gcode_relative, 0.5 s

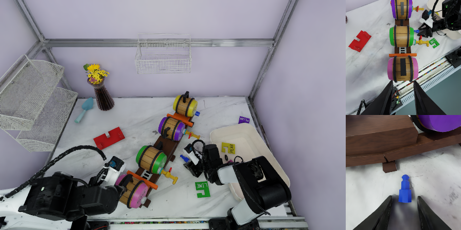R 291 -141 13, 50 55 -66, 74 -67 0, 46. L 89 124 251, 51 -31 -80, -49 -87 2, 40. Camera -126 -55 884, 64 -1 -77, -2 -100 0

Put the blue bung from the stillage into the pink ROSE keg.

T1 G91 G1 X1.7 Y1.6 Z-2.7 A0.1 B-0.1 C-0.1 S46.3
T2 G91 G1 X-0.3 Y-0.1 Z-0.2 A0.0 B0.0 C0.0 S40.2
